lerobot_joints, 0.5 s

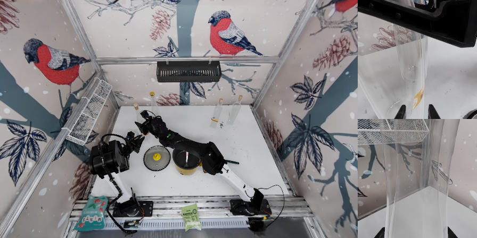R joints 55 153 135 13 5 -1, 440 298 193, 64 77 -8, 77 -64 1, 57. L joints 22 108 25 73 56 12, 381 301 91, 81 -57 -13, -58 -81 -4, 24. Camera -125 70 879, 64 -1 -77, -1 -100 0
{"right_j1.pos": 55.0, "right_j2.pos": 153.3, "right_j3.pos": 135.1, "right_j4.pos": 13.4, "right_j5.pos": 5.1, "right_j6.pos": -0.9, "right_grip.pos": 60, "left_j1.pos": 22.0, "left_j2.pos": 108.3, "left_j3.pos": 24.9, "left_j4.pos": 72.5, "left_j5.pos": 55.8, "left_j6.pos": 11.8, "left_grip.pos": 25}

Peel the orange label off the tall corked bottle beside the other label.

{"right_j1.pos": 54.9, "right_j2.pos": 153.1, "right_j3.pos": 134.7, "right_j4.pos": 14.3, "right_j5.pos": 4.9, "right_j6.pos": -0.9, "right_grip.pos": 17, "left_j1.pos": 21.7, "left_j2.pos": 109.6, "left_j3.pos": 26.0, "left_j4.pos": 73.8, "left_j5.pos": 55.3, "left_j6.pos": 10.8, "left_grip.pos": 0}
